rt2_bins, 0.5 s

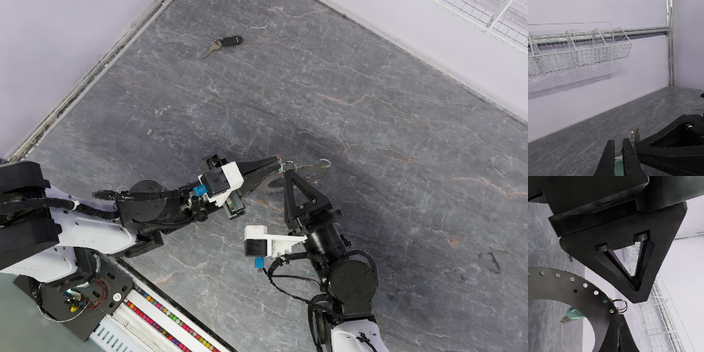R 329 69 166, 48 87 9, 7 -14 99, 2. L 322 105 189, 86 -50 15, -47 -87 -17, 6. Camera 169 7 769, 22 16 -96, 58 -81 0

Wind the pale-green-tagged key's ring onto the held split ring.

0 128 129 128 128 128 128 255 127 129 128 128 129 128 238
